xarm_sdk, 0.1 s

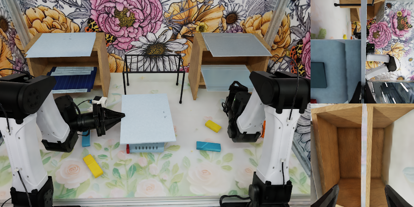R 454 -346 115, 97 -24 -2, -2 1 -100, 71. L 289 104 133, 21 -98 -1, 0 -1 100, 5. Camera -246 11 664, 75 -3 -66, -3 -100 2
right.set_servo_cartesian([454.4, -346.5, 115.5, -91.4, 0.0, -104.0])
right.set_gripper_position(666)
left.set_servo_cartesian([288.9, 104.5, 132.7, 90.9, -0.1, 12.3])
left.set_gripper_position(51)

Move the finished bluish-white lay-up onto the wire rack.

right.set_servo_cartesian([454.4, -346.7, 115.5, -91.4, -0.1, -104.0])
right.set_gripper_position(658)
left.set_servo_cartesian([288.9, 105.3, 135.2, 90.9, -0.1, 12.3])
left.set_gripper_position(0)
